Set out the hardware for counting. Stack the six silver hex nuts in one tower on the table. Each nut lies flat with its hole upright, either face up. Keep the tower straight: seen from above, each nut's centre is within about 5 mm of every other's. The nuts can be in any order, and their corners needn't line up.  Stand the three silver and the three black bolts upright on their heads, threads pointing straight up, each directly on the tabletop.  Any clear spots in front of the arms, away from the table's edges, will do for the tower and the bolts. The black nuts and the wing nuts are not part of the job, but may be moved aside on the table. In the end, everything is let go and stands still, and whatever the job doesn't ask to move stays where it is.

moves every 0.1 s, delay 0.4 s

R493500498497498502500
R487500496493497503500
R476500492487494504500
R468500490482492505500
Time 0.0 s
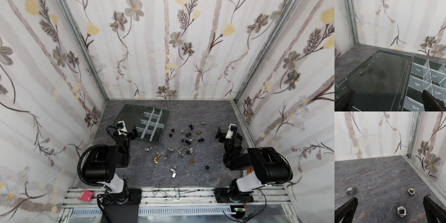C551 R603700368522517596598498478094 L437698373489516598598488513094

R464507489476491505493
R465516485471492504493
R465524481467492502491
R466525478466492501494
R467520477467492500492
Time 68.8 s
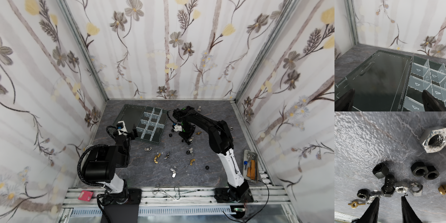C551 R540720359519597484563500578028 L437698373489516598598488513094

R497516504
R497517503
R498517502
R498518501
R498515502
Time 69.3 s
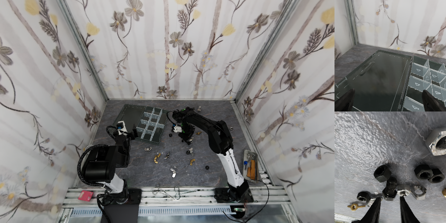C551 R540722358520597483562501578026 L437698373489516598598488513094

R497511503
R497509503
R497508502
R498508502
R498508502
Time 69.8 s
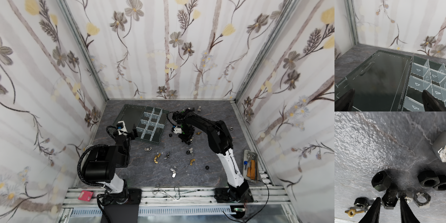C551 R540725358520597483562501578026 L437698373489516598598488513094

R498508501
R499505500
R499502500
hold
hold
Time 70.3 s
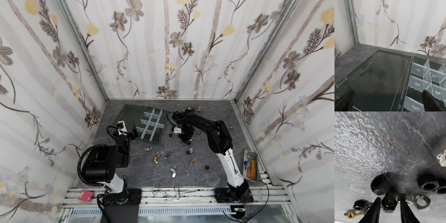C551 R540726359520597484562500578026 L437698373489516598598488513094

hold
R499500501
R498501501
R498503501
R499504501
R499503501
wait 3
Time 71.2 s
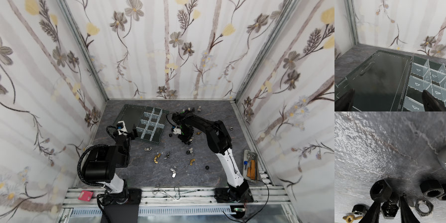C551 R540728359520597484562500578026 L437698373489516598598488513094

hold
R500501499499500500475
R500500499499500500475
R500500499500500500485
R500500499500500500485
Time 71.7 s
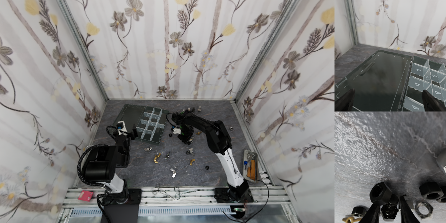C551 R539728359519597484562500578026 L437698373489516598598488513094

R500500500500500500486
R501492500
R500485500
R501472500502501503490
R502459502505502506490
R499448508510504512490
R498437514515506517490
R495439524519508521490
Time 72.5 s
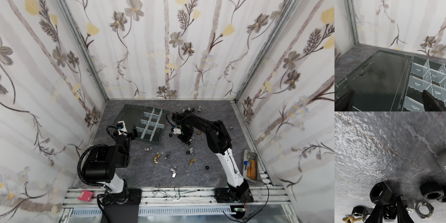C551 R539728359520597484562500578016 L437698373489516598598488513094

R494448533521509523490
R492465539521509523490
R490478541521509523490
R486482543523509524490
R484480546525509525490
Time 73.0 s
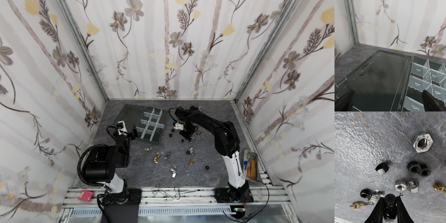C551 R539715361508600494565499576016 L437698373489516598598488513094

R482473551528508526490
R481467555531508526490
R481465557532509526490
R482464557533509526490
R482462558533509526490
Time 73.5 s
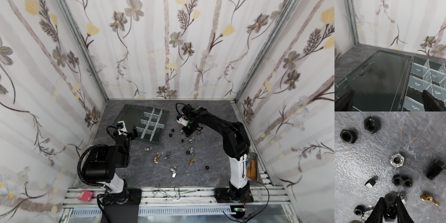C551 R539716370489599511573500569016 L437698373489516598598488513094

R482458559534509525490
R482454561536508525490
R482451561537508525490
R484451561537508524490
R486453560537509524490
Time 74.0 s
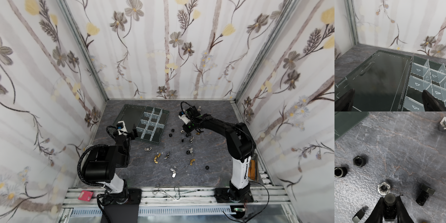C551 R536719382472589536579500561016 L437698373489516598598488513094

R488457560537509522490
R491462556536509521490
R493467555536510520490
R495468555537510520490
R497473552534510518490
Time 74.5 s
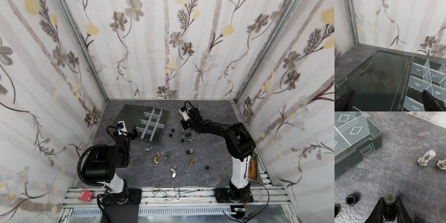C551 R531716396460567562584500554016 L437698373489516598598488513094

R498472549531508516490
R499465543527507513490
R502472534520506510490
R504478526515505508490
R505482523512504506490
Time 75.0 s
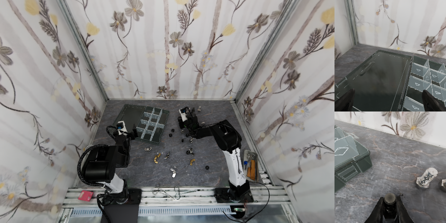C551 R528723410457542580588500548016 L437698373489516598598488513094

R506485520509503505490
R507487517508503504490
R507490514506503504490
R507493512506503504490
R507495511505503503490
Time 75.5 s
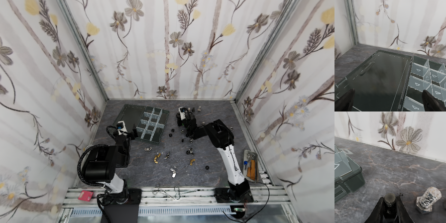C551 R525723418457528586589499545016 L437698373489516598598488513094

R507498510504503503490
R508499509503503502490
R508499508503503502490
R508499508502503502490
R508499508502503501490
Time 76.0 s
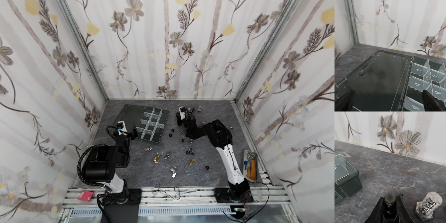C551 R525724419457524587589499545016 L437698373489516598598488513094

R508499508501503501490
R509499507501503501490
R508499506
R507499505
R505499504
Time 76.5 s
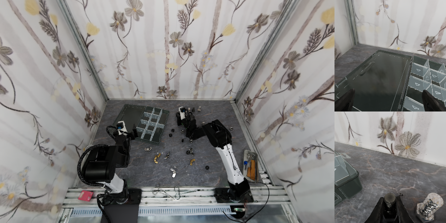C551 R525724420457522587590499545016 L437698373489516598598488513094

R503499502
hold
hold
hold
R500499500500500500514
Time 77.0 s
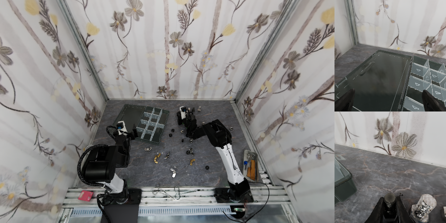C551 R527724422458521588590500543016 L437698373489516598598488513094

R500499500500500500513
R500499500500500500511
R498494500
R496491500503498501500
R496491500503498502500
R496481500503498502500
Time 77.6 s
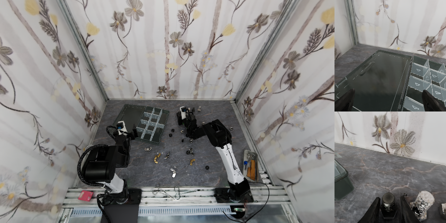C551 R528725422460523589591500541027 L437698373489516598598488513094

R496472500503498501500
R495457499500499500500
R493441498497500499500
R502434489493500497500
R513438481489501495500
R521463468486502494500
R525490460483502493500
R525508460483502493500
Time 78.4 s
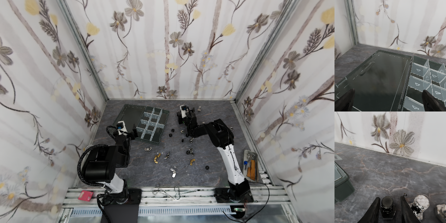C551 R528719422461527588591500541027 L437698373489516598598488513094

R527517462483502493510
R527514463486503494510
R526509463488502495506
R524508464490502496500
R522508468491502497500
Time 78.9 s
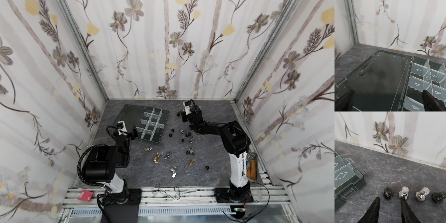C551 R534707411463542583592500540029 L437698373489516598598488513094

R519508472492502497500
R516507476494502498500
R512501483496501499500
R510498485497501499500
R509495488
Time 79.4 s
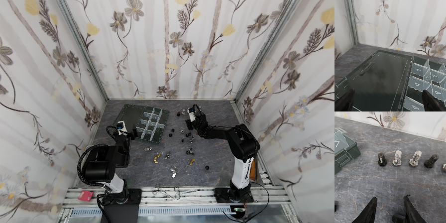C551 R544716397469557576593500538037 L437698373489516598598488513094

R508495488499501500500
R507495490499500500500
R506494491499500500500
R505493492
R505494490499500500500
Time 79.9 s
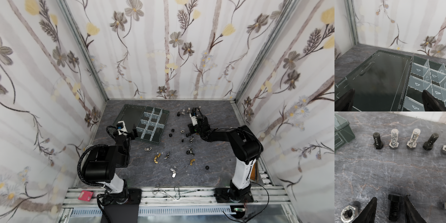C551 R548720391472564572593500537037 L437698373489516598598488513094

R504494491
R503492493
R502491495
R501490497
R501489497
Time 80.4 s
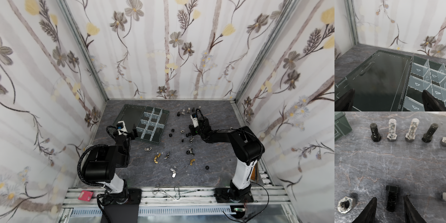C551 R550722388473566570593500536037 L437698373489516598598488513094

R501489497
R501490497
R501491498
R500495499
hold
R500502498
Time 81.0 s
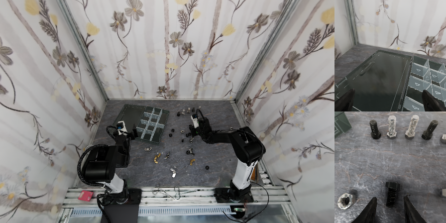C551 R551722387473566570593500536037 L437698373489516598598488513094

R500502499
hold
hold
hold
R499502503500499500494
